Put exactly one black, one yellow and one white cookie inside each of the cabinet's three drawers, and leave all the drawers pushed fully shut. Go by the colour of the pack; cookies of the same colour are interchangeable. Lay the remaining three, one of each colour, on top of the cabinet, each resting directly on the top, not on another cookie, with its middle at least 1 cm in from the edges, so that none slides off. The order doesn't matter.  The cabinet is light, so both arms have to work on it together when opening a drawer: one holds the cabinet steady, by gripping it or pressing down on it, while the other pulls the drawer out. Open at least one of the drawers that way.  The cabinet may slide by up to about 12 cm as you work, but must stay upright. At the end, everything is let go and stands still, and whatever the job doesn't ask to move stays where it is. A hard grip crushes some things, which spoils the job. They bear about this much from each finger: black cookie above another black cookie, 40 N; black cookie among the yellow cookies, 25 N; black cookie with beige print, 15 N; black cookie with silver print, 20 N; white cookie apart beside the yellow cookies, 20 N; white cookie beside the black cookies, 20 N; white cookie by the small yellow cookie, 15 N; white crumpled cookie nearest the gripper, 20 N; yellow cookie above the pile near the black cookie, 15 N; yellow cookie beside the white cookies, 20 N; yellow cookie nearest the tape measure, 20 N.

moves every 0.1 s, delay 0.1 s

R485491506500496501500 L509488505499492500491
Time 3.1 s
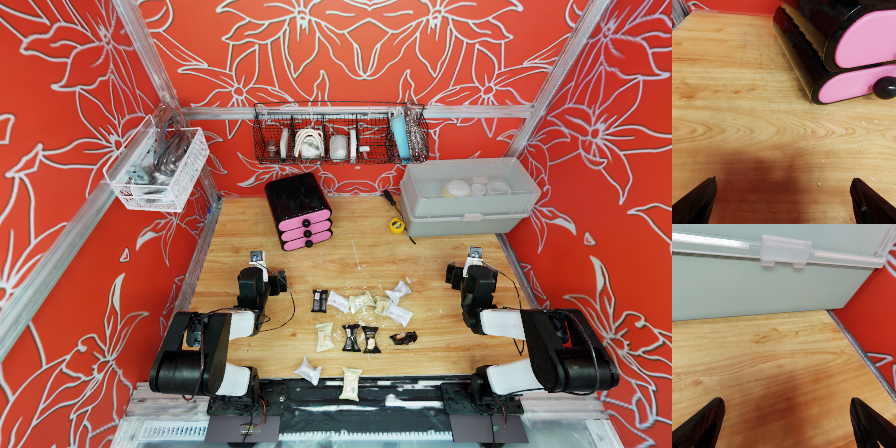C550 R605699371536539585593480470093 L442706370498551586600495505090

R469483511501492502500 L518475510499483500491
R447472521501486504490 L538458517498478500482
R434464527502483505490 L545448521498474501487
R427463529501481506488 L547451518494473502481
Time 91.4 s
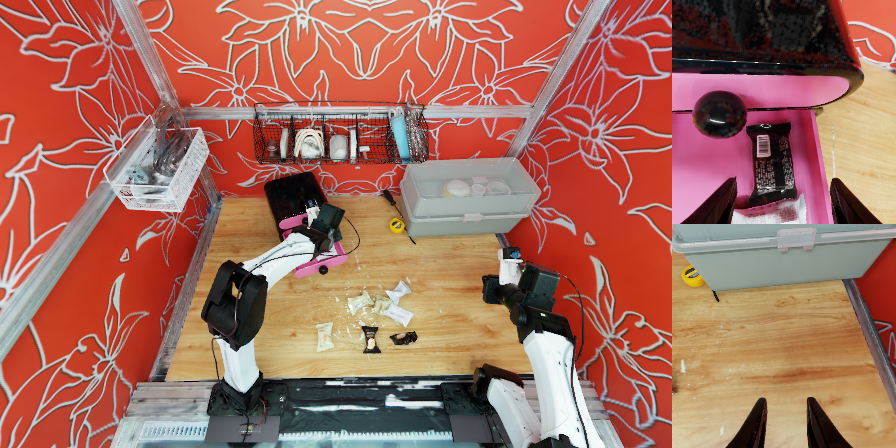C550 R606679348508564577600499490031 L489679392501571571597483515063

L536488435484559521500
L534499431483561521500
L533506431485562519500
L533507430487563516500
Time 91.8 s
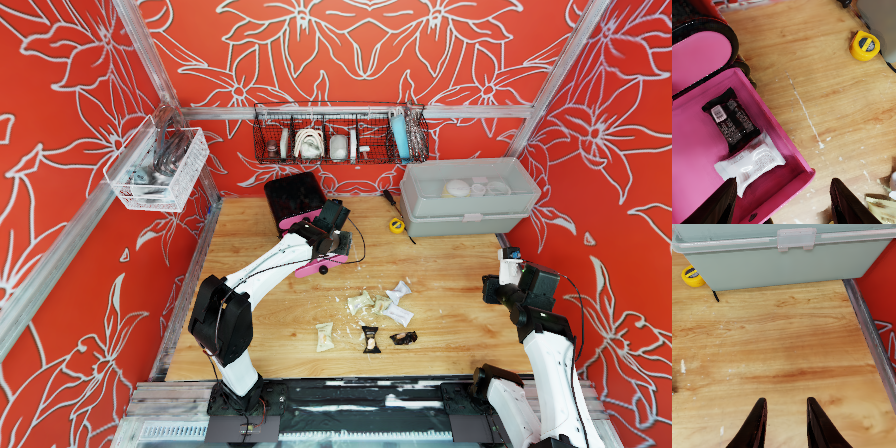C550 R606679348508564577600499490031 L502678372524584549589501454063

L535514432491563511500
L538518435494563507500
L539533445498557503500
L537551452500552501500
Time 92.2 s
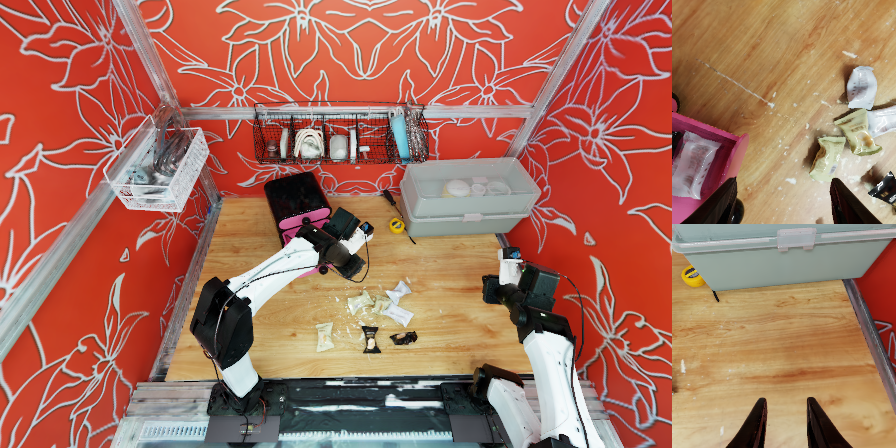C550 R606679348508564577600499490031 L512682358538588529553504416063

L519562462496533503500
L503564472492517505500
L498542484494506503500
L499520491496503501500
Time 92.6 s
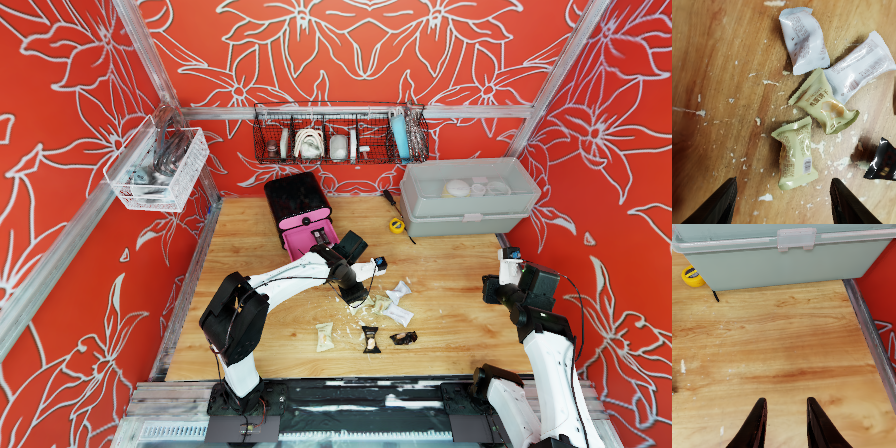C550 R606679348508564577600499490031 L514702348537592513530501405063

L502505495
L502502495
L501503494
L501503494
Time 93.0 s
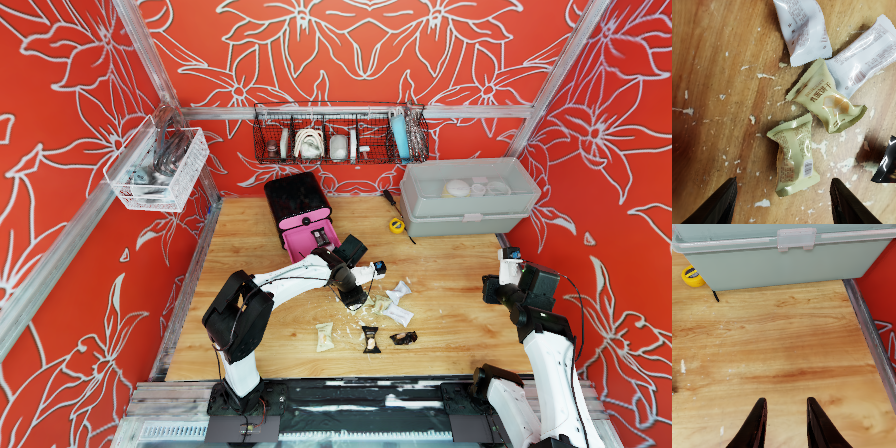C550 R606679348508564577600499490031 L514702348538592514529502404063

L500503494
L500504495
L499504496
L498504496
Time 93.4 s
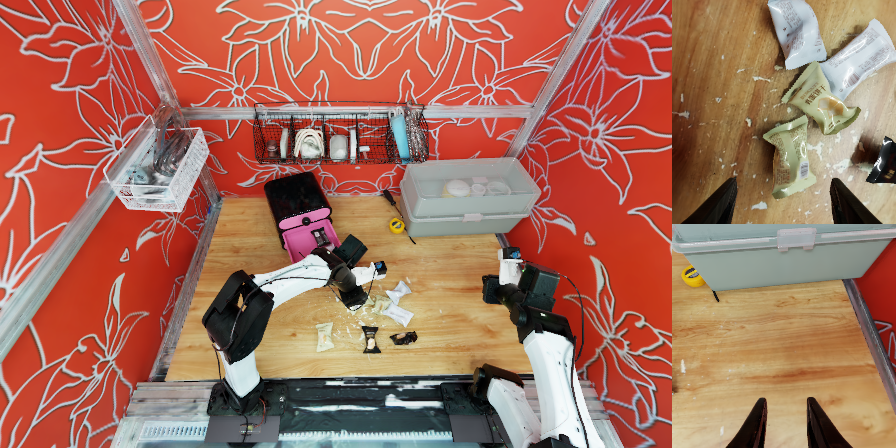C550 R606679348508564577600499490031 L515702347539591512529500404063

L498504497
L498503498
hold
hold
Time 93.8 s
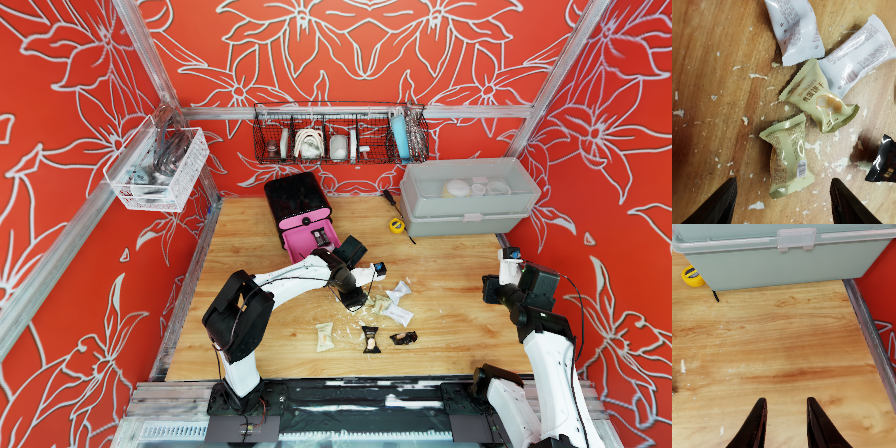C550 R606679348508564577600499490031 L515703347539592511528500404063

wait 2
L507506505502486498500
L514511511503473495500
L514519511504477495500
L512521513505485495500
L503524510503492498495
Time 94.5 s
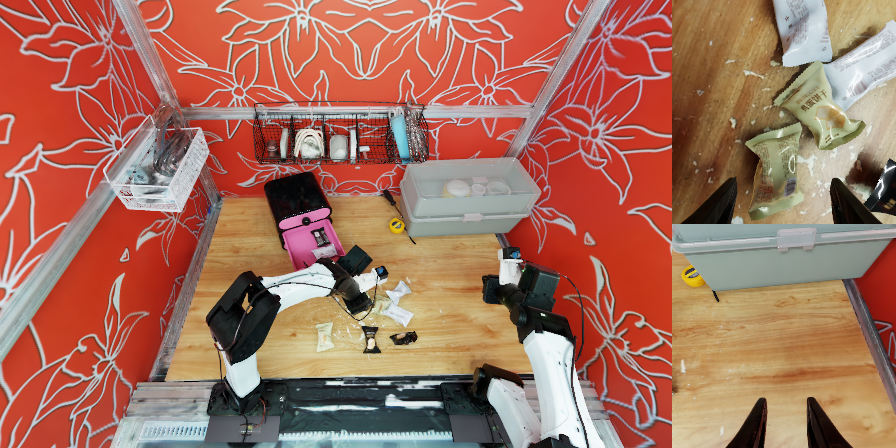C550 R606679348508564577600499490031 L518710345538591516542498409063

L497527505501496501495
L497516505501497501495
L499506507502497500495
L502497509504497499495
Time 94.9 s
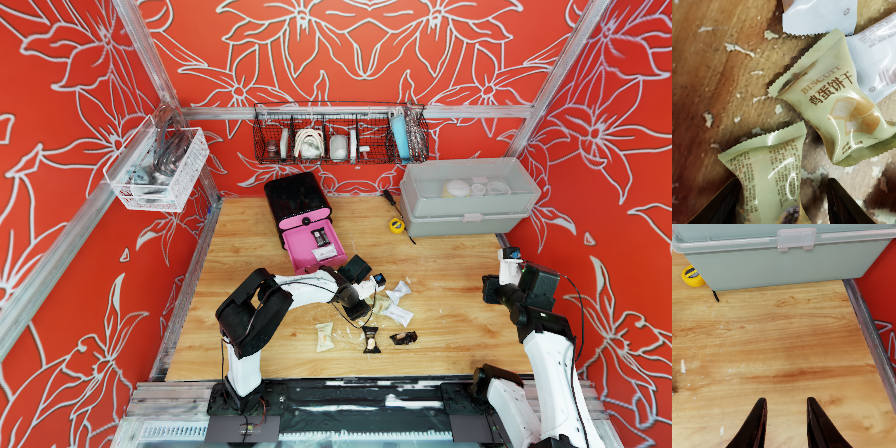C550 R606679348508564577600499490031 L517717344536592514543498410055

L501497509503497499495
L500497509503497499495
L499497509503497499495
L500498506502497500495
